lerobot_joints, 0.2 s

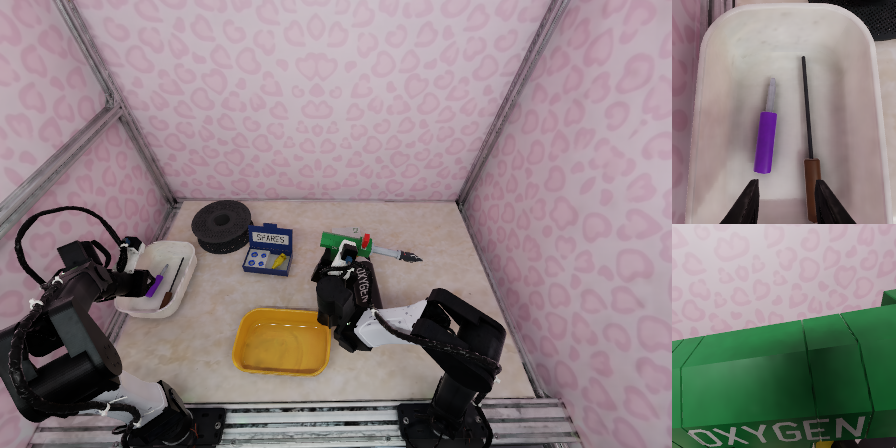R joints 55 99 43 55 61 19, 354 -60 204, 99 -10 -2, -11 -95 -30, 45. L joints 37 88 56 -29 21 35, 327 472 103, 57 -2 -82, -6 -100 -2, 38. Camera -105 -28 828, 66 -4 -75, -2 -100 3
{"right_j1.pos": 54.7, "right_j2.pos": 99.0, "right_j3.pos": 42.5, "right_j4.pos": 54.8, "right_j5.pos": 60.9, "right_j6.pos": 19.3, "right_grip.pos": 48, "left_j1.pos": 36.9, "left_j2.pos": 88.3, "left_j3.pos": 56.1, "left_j4.pos": -29.3, "left_j5.pos": 21.0, "left_j6.pos": 35.1, "left_grip.pos": 41}

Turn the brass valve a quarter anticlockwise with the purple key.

{"right_j1.pos": 54.7, "right_j2.pos": 99.0, "right_j3.pos": 42.5, "right_j4.pos": 54.8, "right_j5.pos": 60.9, "right_j6.pos": 19.3, "right_grip.pos": 0, "left_j1.pos": 34.3, "left_j2.pos": 94.6, "left_j3.pos": 58.2, "left_j4.pos": -24.6, "left_j5.pos": 10.7, "left_j6.pos": 41.0, "left_grip.pos": 41}
